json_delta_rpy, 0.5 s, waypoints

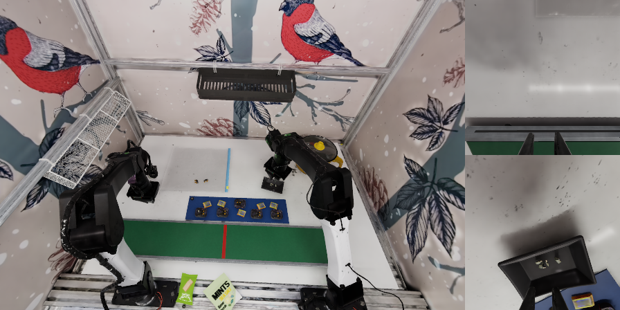R 435 -146 66, 4 2 -100, -62 -78 -4, 13. L 297 364 78, -1 0 -100, 0 -100 0, 20. Camera -82 29 809, 66 2 -75, 4 -100 1

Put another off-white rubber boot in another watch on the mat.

{"right": {"position": {"x": -5.1, "y": 7.4, "z": -22.4}, "rotation": {"roll": -1.0, "pitch": 2.7, "yaw": -7.4}}, "left": {"position": {"x": -0.2, "y": -0.2, "z": 0.0}}}
